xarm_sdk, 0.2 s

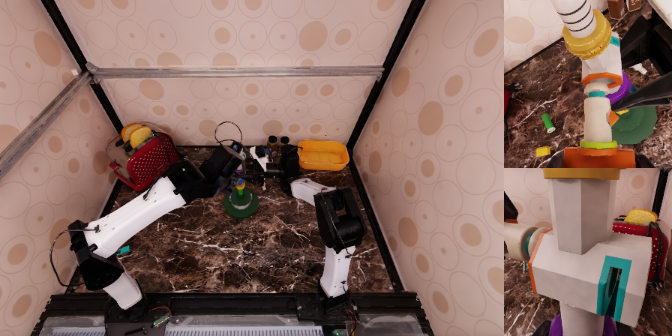R 402 -18 234, 7 100 -3, 100 -7 0, 40. L 331 21 299, 73 -13 -67, -41 -87 -28, 45. Camera -131 -52 878, 64 -1 -77, -1 -100 1
right.set_servo_cartesian([401.6, -18.1, 233.9, 178.6, -88.3, 87.6])
right.set_gripper_position(386)
left.set_servo_cartesian([330.7, 20.9, 298.8, -157.3, -43.6, -41.5])
left.set_gripper_position(435)

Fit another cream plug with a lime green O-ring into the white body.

right.set_servo_cartesian([401.6, -18.1, 233.9, 181.3, -88.3, 85.0])
right.set_gripper_position(293)
left.set_servo_cartesian([330.9, 17.9, 294.6, -158.1, -42.6, -41.8])
left.set_gripper_position(326)
